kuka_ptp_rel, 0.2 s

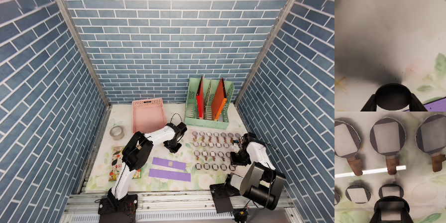R joints -34 65 36 -60 0 -22, 126 -390 57, -1 0 -100, -20 -98 1, 24. L joints -50 125 96 -59 0 -5, 268 -19 34, 2 -1 -100, -71 -70 0, 39. Camera -139 68 891, 66 -8 -75, -11 -99 1

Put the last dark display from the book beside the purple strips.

R: PTP_REL {A1 -8.50, A2 2.49, A3 1.15, A4 1.01, A5 0.19, A6 -7.81}
R: GRIP(18.5)
L: PTP_REL {A1 -0.02, A2 0.03, A3 0.25, A4 -0.37, A5 0.06, A6 -0.04}
L: GRIP(34.4)
